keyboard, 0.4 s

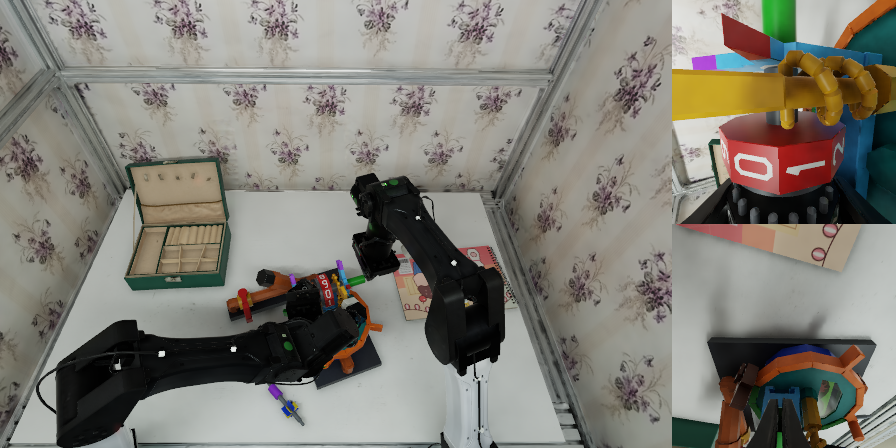R 83 724 472, -9 100 -3, 35 0 -94, 2. L -49 730 416, -5 43 90, 15 90 -42, 69. Camera 867, 1 76 65, 100 -2 0

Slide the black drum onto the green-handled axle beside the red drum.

R> d12 r2 w4 x1 L> z15
